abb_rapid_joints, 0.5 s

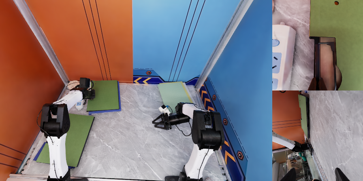R joints -5 113 67 -67 -68 -23, 297 -176 105, -5 94 -35, 1 -35 -94, 55. L joints -3 132 103 -26 -9 -6, 577 299 53, 58 12 -80, 12 -99 -7, 6. Camera -56 -40 835, 65 -2 -76, -2 -100 1
T_ROB_R: MoveAbsJ [-5.3,112.6,66.9,-67.0,-68.3,-23.1], vmax, fine, tool0;
T_ROB_R: g_MoveTo 54.8;
T_ROB_L: MoveAbsJ [-2.9,132.3,102.7,-25.7,-8.7,-5.8], vmax, fine, tool0;
T_ROB_L: g_MoveTo 5.5;

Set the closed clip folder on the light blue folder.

T_ROB_R: g_MoveTo 55.8;
T_ROB_L: MoveAbsJ [-3.0,133.3,99.2,-20.0,-5.9,-5.0], vmax, fine, tool0;
T_ROB_L: g_MoveTo 0.0;
